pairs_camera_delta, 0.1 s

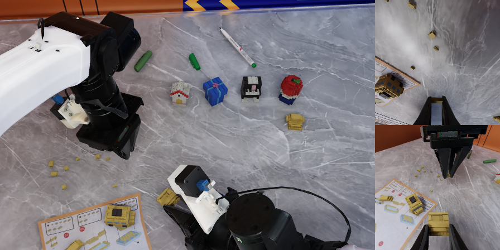R -15 122 655, -71 -27 66, 64 -64 42, 26. L -106 42 726, 17 63 76, 43 -74 51, 14. Camera 703, 2 -54 -84

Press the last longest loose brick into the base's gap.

R: position x=+0 y=+0 z=+0 rotation rx=-0.1 ry=+0.1 rz=+0.0 grip=-26 | L: position x=+21 y=+14 z=-49 rotation rx=-1.6 ry=+5.1 rz=+5.9 grip=-4
